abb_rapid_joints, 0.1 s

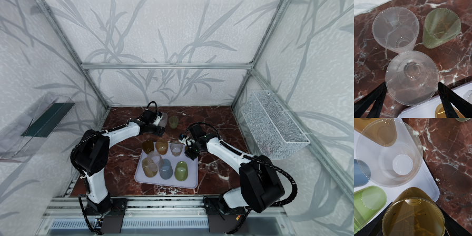R joints 26 87 53 -38 -9 -27, 277 -145 82, 21 28 -94, 81 -59 1, 71. L joints -27 114 80 -21 -1 0, 442 76 81, 49 -25 -84, -45 -89 0, 95. Camera -48 -59 799, 64 0 -77, 0 -100 0
T_ROB_R: MoveAbsJ [25.8,87.2,53.3,-37.6,-8.8,-27.4], vmax, fine, tool0;
T_ROB_R: g_MoveTo 71.0;
T_ROB_L: MoveAbsJ [-27.3,114.0,79.6,-21.3,-1.1,-0.3], vmax, fine, tool0;
T_ROB_L: g_MoveTo 94.8;

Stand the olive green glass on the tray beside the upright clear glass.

T_ROB_R: MoveAbsJ [25.9,89.8,52.6,-35.1,-8.5,-26.8], vmax, fine, tool0;
T_ROB_R: g_MoveTo 57.8;
T_ROB_L: MoveAbsJ [-26.9,116.2,82.3,-18.5,-0.7,-0.1], vmax, fine, tool0;
T_ROB_L: g_MoveTo 94.9;
